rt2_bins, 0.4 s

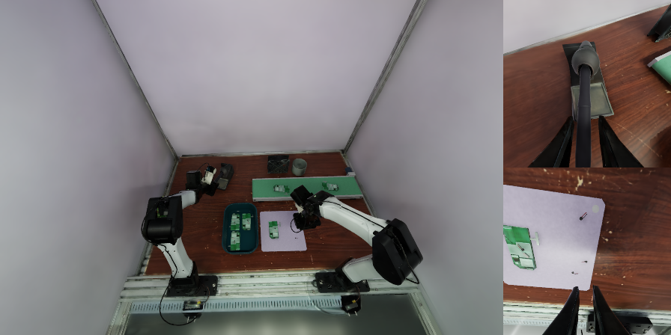R 213 -179 78, 3 1 -100, 12 -99 -1, 16. L 475 261 69, 70 -33 -64, -43 -90 -1, 32. Camera -106 35 898, 64 1 -77, -2 -100 -3

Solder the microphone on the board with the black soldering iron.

0 126 117 130 128 128 123 205 129 128 129 128 127 128 160
